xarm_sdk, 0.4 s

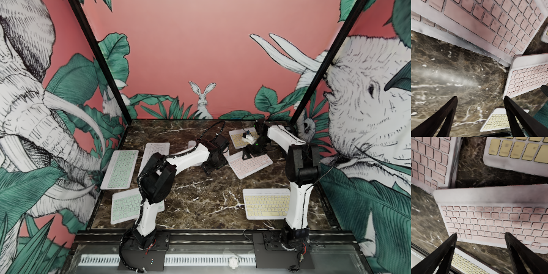R 399 -197 64, -2 27 -96, 41 -87 -26, 80. L 320 -8 75, 18 -22 -96, 45 -85 28, 78. Camera -132 60 869, 64 -1 -77, 0 -100 1
right.set_servo_cartesian([398.7, -196.9, 64.1, -165.0, -5.2, 23.9])
right.set_gripper_position(748)
left.set_servo_cartesian([320.0, -7.7, 75.3, 163.8, -3.2, 28.6])
left.set_gripper_position(732)

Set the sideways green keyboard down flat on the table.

right.set_servo_cartesian([387.5, -142.6, 84.4, -164.9, -11.0, 20.8])
left.set_servo_cartesian([303.7, 39.1, 85.8, 162.2, -4.6, 26.2])
left.set_gripper_position(725)
